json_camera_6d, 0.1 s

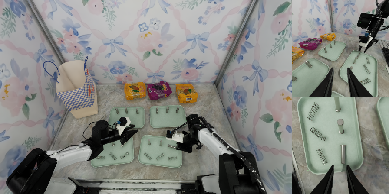R 183 278 834, -37 54 75, 28 -71 65, 30. L -63 173 799, 87 -19 45, 46 66 -60, 32. Camera 878, -3 -64 -76
{"right": {"position": [0.183, 0.278, 0.834], "rotation": [-0.886, -0.450, -0.113, 0.277, -0.708, 0.649], "gripper": 0.030}, "left": {"position": [-0.063, 0.173, 0.799], "rotation": [0.185, -0.726, -0.663, 0.456, 0.661, -0.596], "gripper": 0.032}}

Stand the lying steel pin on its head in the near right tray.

{"right": {"position": [0.181, 0.280, 0.852], "rotation": [-0.887, -0.443, -0.129, 0.276, -0.732, 0.623], "gripper": 0.031}, "left": {"position": [-0.063, 0.173, 0.799], "rotation": [0.186, -0.726, -0.662, 0.456, 0.661, -0.597], "gripper": 0.032}}
